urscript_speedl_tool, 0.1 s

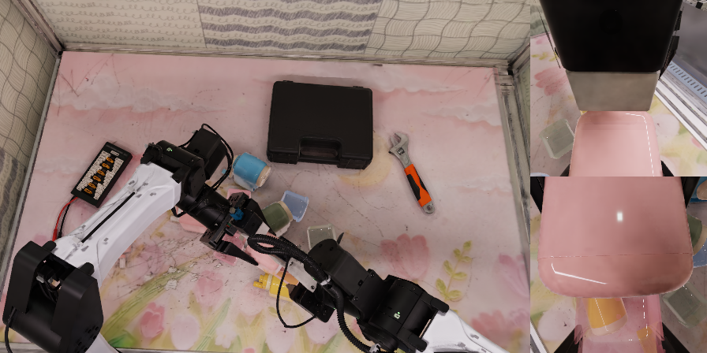R 65 763 102, -45 84 31, 55 -1 83, 54. L -7 732 147, 75 46 -47, -53 1 -85, 54. Camera 911, 0 94 35, 100 0 0

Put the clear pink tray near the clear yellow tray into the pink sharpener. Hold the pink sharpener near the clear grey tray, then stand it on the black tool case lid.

speedl(in_tool([0.015, 0.003, 0.023, 0.00, 0.00, 0.00]), a=5) # right
rq_move(219) # right
speedl(in_tool([0.000, 0.000, 0.000, 0.00, 0.00, 0.00]), a=5) # left
rq_move(220) # left
